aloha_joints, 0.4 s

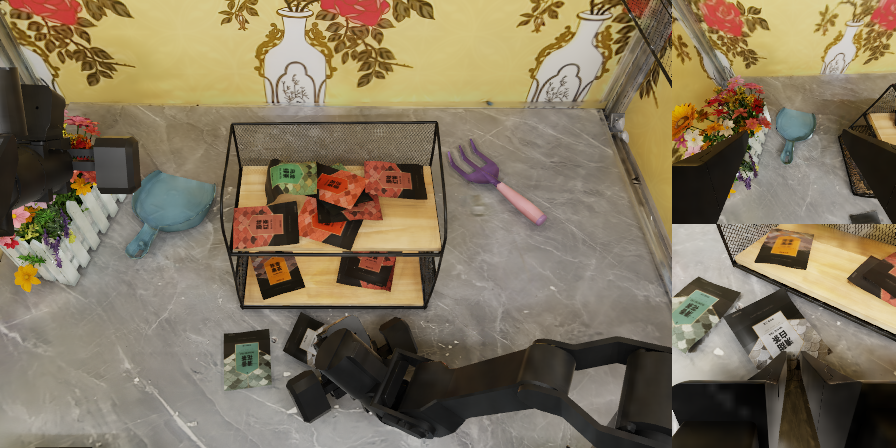R joints 64 98 33 17 23 23, 217 -4 17, 61 38 -69, 54 -84 0, 12. L joints 0 70 75 -44 -1 1, 354 310 299, 77 2 -64, 0 -100 -2, 86. Camera -108 -2 812, 58 0 -82, 0 -100 1
[0.007, 1.219, 1.305, -0.774, -0.013, 0.024, 0.99, 1.124, 1.716, 0.576, 0.294, 0.394, 0.405, 0.14]

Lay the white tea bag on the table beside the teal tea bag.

[0.007, 1.219, 1.305, -0.774, -0.013, 0.024, 0.99, 1.185, 1.559, 0.494, 0.121, 0.371, 0.462, 0.14]
